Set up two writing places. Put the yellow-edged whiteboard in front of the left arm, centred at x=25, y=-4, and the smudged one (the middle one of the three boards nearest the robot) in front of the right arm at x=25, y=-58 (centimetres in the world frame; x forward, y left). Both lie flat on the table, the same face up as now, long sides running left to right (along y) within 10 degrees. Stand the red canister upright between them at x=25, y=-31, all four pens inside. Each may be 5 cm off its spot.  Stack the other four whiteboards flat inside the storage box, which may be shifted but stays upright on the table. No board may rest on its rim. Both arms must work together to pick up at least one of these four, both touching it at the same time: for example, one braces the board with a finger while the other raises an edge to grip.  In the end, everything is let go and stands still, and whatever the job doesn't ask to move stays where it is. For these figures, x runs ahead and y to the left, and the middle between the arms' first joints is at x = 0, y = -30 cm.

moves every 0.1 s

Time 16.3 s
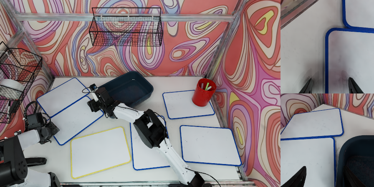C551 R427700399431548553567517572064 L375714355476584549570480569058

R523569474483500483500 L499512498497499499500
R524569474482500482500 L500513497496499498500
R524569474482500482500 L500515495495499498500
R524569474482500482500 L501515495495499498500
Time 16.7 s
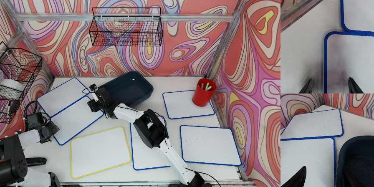C551 R427700399430547554567517572064 L374714356475583550570480568058

R524569474482500482500 L501516494495499497500
R500500500500500500500 L500500500500500500500
L500500500
R501503499
R501504499
R501498499
R501493498
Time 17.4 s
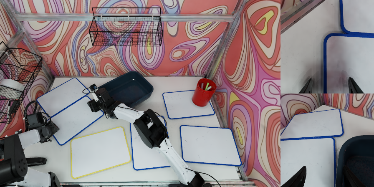C551 R427700399430548554567517572064 L374714357474582551571480568058

R507489495497501495500
R512485492495503491500
R519485487493505485493
R526484483491507481493
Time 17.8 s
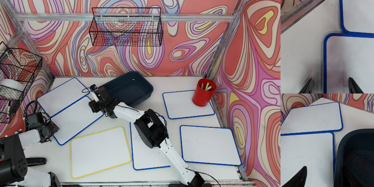C551 R429702397435557551569516570060 L374714357474582551571480568058

R522481486494506485495
R521476486496505486494
R520471488498505487495
R520468489498506488500
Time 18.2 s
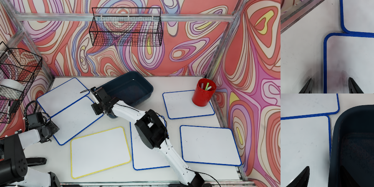C551 R435706393446570547573511567053 L374714357474582551571480568058

R515464493501505492500
R513462495502505494500
R512461497503504495500
R511459498503504496500
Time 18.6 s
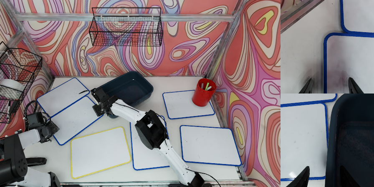C551 R439707390456578544576506565053 L374714357475582551571480568058

R510459498503504496500
R510461497503504496500
R507464498504504497500
R507469499504504498495
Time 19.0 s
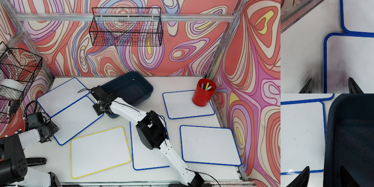C551 R441704388461581543577503564052 L374714357475582551571480568058

R506470500504504498495
R505470501504503500500
R503469503505503501500
R502473502505503501500
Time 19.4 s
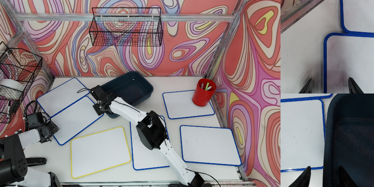C551 R442704388463582543577502563048 L374714357475582551571480568058

R502473503505503501500
R501472503505503502500
R500473503504502502500
R500475502504502503500
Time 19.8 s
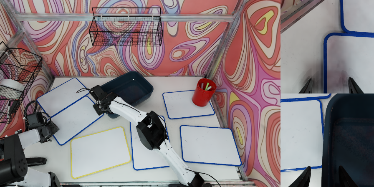C551 R442702388464582545578500562048 L374714357475582551571480568058

R499477502503501503500
R500485501502501502500
R500496500
R500505499
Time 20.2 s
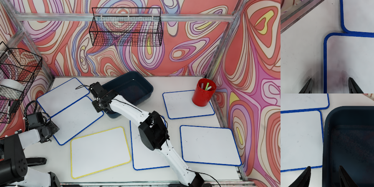C551 R442695389463579548579500561048 L374714357475582551571480568058

R500507499
R500507499
R500507500
R500506500
R500506500
R500506500
R499505500
R499505500
R499505500
R500506500
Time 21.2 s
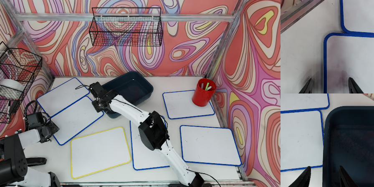C551 R442695389463580548579500561048 L374714357475582551571480568058

R500506500
R500506500
R500506500
R500504500
hold
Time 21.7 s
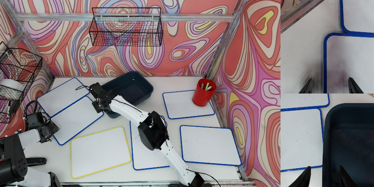C551 R442697389463580547579500561048 L374714357475582551571480568058

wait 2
R496505503501501501500
R492510507501503502500
R491522508501503502491
R491530508501504502491
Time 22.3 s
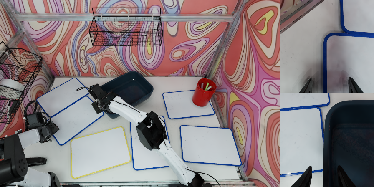C551 R441701390463580547580501560042 L374714357475582551571480568058

R495528506502503501484
R497525504502503501488
R499516503502502501478
R499507504502502501483
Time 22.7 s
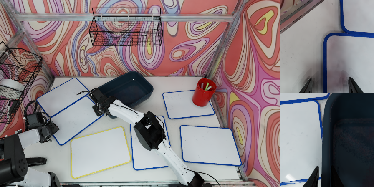C551 R440708391464579549581501559017 L374714357475582551571480568058

R499502503502501501484
R500504500500501500492
R508502500500500500490
R515500501498501501491
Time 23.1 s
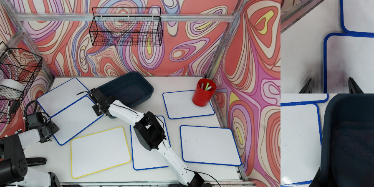C551 R440707392464578551580498560010 L374714357475582551571480568058

R529499501497500501491
R540498502496499501491
R551499505496498501491
R555499511497499501491
